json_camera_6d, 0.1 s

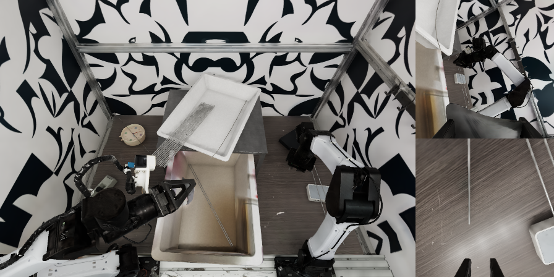R 376 125 935, 8 51 85, 86 40 -32, 20. L -54 118 532, 80 -34 49, 39 -33 -86, 61. Camera 903, 1 -61 -79
{"right": {"position": [0.376, 0.125, 0.935], "rotation": [0.501, -0.761, 0.412, 0.862, 0.395, -0.317], "gripper": 0.020}, "left": {"position": [-0.054, 0.118, 0.532], "rotation": [-0.458, -0.879, 0.133, 0.389, -0.333, -0.859], "gripper": 0.061}}

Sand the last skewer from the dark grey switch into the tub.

{"right": {"position": [0.375, 0.108, 0.948], "rotation": [0.524, -0.765, 0.374, 0.848, 0.428, -0.312], "gripper": 0.021}, "left": {"position": [-0.054, 0.118, 0.532], "rotation": [-0.459, -0.879, 0.133, 0.388, -0.333, -0.860], "gripper": 0.057}}
